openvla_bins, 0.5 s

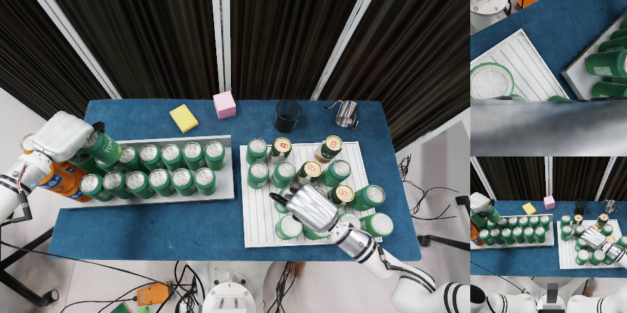R 132 130 662, -52 26 81, -72 -65 -24, 85, tips -28 78 137, -35 147 143, -42 84 99, -60 84 95, -65 80 62. L -361 -35 640, 17 20 97, 51 -85 9, 62, tips 18 84 133, 32 136 144, 34 83 89, 46 79 72, 62 74 65. Camera 861, 0 -38 -93

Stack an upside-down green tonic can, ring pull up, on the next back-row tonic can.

136 140 138 138 158 114 233 128 128 128 128 128 128 128 128 128 128 128 128 128 128 128 112 126 141 117 111 127 37 128 128 128 128 128 128 128 128 128 128 128 128 128 128 128
